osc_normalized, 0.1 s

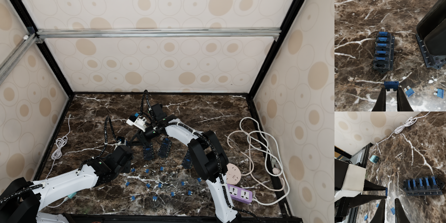R 347 86 136, -22 87 -44, 82 -8 -57, 15. L 287 128 84, 61 -1 -79, -9 -99 -6, 15. Camera -100 -74 929, 62 -1 -79, -2 -100 -1

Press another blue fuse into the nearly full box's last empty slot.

[0.000, 0.000, 0.000, 0.000, 0.000, 0.000, 0.66, 0.000, 0.000, 0.000, 0.001, -0.001, -0.003, 0.80]
